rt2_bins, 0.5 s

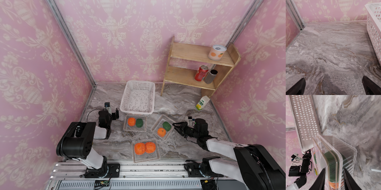R 257 -168 60, 55 68 -48, -31 -37 -87, 31. L 387 323 76, 92 11 -37, 9 -99 -8, 95. Camera -53 66 798, 63 0 -77, 0 -100 0

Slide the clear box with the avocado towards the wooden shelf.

0 129 128 128 128 127 127 218 128 128 128 128 128 128 0
